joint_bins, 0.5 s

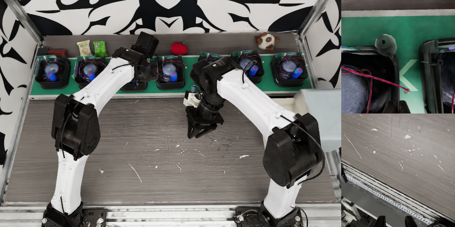R joints 30 110 94 -85 -29 11, 239 -76 145, -40 34 -85, 17 -89 -43, 17. L joints -26 134 116 -49 -10 -23, 503 88 78, 41 -1 -91, -2 -100 0, 3. Camera -17 -20 881, 41 2 -91, -1 -100 -2

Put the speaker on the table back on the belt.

128 128 128 128 128 128 51 128 129 125 133 128 128 0
